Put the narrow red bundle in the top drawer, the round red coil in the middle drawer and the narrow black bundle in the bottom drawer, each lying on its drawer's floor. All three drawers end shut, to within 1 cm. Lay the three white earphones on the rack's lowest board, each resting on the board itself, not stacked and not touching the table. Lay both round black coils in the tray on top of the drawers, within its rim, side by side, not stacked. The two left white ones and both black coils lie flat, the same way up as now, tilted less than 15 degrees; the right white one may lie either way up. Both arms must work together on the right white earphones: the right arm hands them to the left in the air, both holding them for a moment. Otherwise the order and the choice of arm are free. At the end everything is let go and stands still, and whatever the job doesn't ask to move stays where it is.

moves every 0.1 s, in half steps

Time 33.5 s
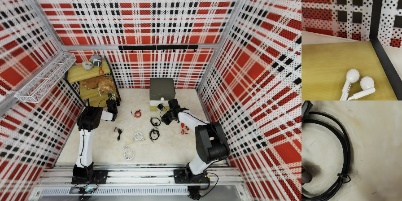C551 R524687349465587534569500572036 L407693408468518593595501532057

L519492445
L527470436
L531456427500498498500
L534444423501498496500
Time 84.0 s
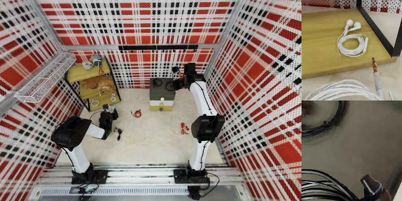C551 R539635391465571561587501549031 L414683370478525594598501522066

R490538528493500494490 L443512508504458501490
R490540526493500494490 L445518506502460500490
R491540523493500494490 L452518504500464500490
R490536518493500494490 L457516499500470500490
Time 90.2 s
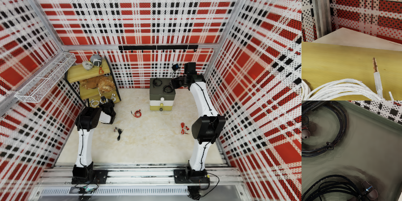C551 R538631393462564567587500549042 L390691399440509579580501560066

R498504500
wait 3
R485508486
R471514475497502497500
R454518459497506497500
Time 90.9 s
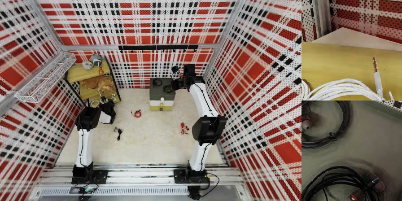C551 R536634390463566565588502548042 L390691399440509579580501560066

R437510453499508496500
R434506455501510496500
R440504458503512497500
R447510462501516496500
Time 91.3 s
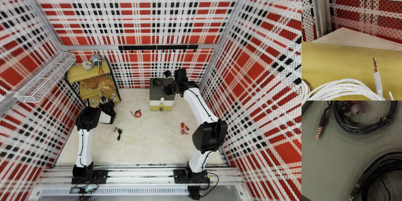C551 R524637381464569563588502548042 L390691399440509579580501560066

R446516459499518496500
R464510476501514496500
R465510474503514497500 L502500500500500500515
R463514471501516496500 L500500500500500500515
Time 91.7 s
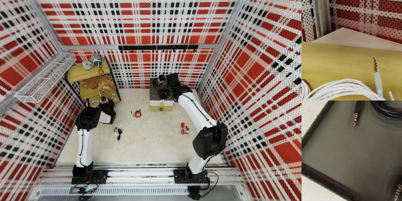C551 R516640374468570563590502544042 L390691399440509579580501560073

R451520460499516496500 L500500500500500500513
R459510472501512496500
R463514471503514497500
R466516470501516496500
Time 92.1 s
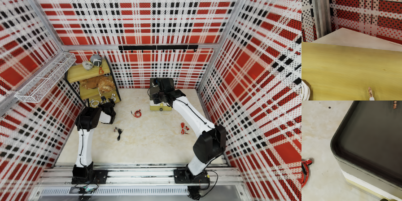C551 R507643367470572563591501542042 L390691399440509579580501560079

R456524459501518496500
R461512471501512496500
R463516471501514496500
R465518472501518496500
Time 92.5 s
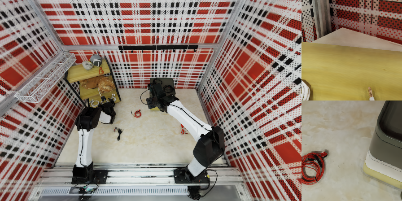C551 R499646360473573562592501539042 L390691399440509579580501560080

R457528462499518496500
R464522467501514496500
R468524470501516496500 L508498492
R465528472501518496500 L514498483
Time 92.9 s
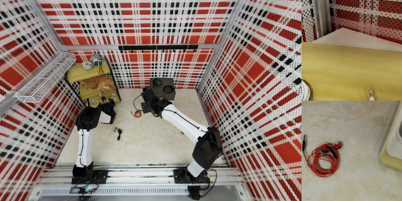C551 R491649354475574562594501535042 L390691399440510579580502560079

R455536463499518496500 L518496473
R463532471499514496500 L515492477
R467544474497514493500 L516480473
R465556474494518490500 L515470469506496499500
